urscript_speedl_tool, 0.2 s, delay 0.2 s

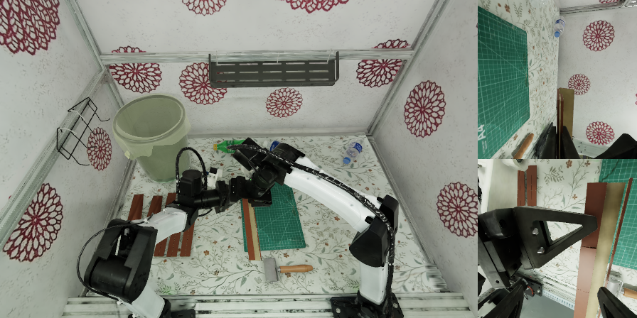R -2 658 380, -40 92 5, 92 39 8, 76. L -5 709 441, 91 26 32, 26 -96 3, 4. Camera 878, -1 77 64, 100 2 0

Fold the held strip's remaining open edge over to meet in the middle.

speedl(in_tool([0.001, 0.000, 0.002, -0.01, 0.01, 0.00]), a=5) # right
rq_move(49) # right
speedl(in_tool([0.000, -0.002, 0.002, 0.00, 0.00, 0.00]), a=5) # left
rq_move(255) # left
